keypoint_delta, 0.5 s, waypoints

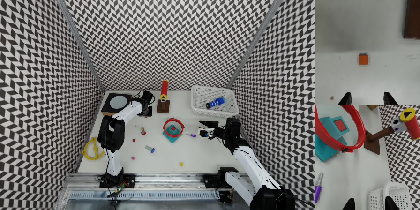R 269 709 397, -64 42 64, 9 -79 61, 37. L -87 787 539, 1 93 37, 100 0 -3, 41. Camera 881, 0 79 62, 100 0 0

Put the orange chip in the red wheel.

R500500500499503497501497503 L487529508510497504501498507
